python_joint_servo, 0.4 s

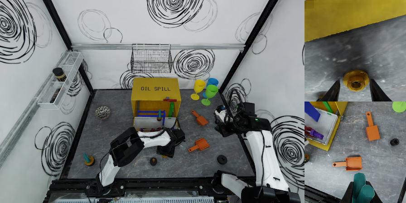R joints -13 64 68 -70 -15 -30, 244 -313 230, 43 16 -89, 35 -94 0, 21. L joints -62 119 82 -53 0 -47, 181 -30 18, -1 1 -100, -26 -96 0, 47. Camera -119 63 901, 64 -2 -77, -1 -100 1
right.servo_j([-0.230, 1.113, 1.185, -1.228, -0.253, -0.525])
right.gripper.move(0.021)
left.servo_j([-1.074, 2.082, 1.426, -0.921, 0.001, -0.820])
left.gripper.move(0.047)

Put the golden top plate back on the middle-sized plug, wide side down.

right.gripper.move(0.009)
left.servo_j([-1.072, 2.080, 1.433, -0.931, 0.002, -0.819])
left.gripper.move(0.013)
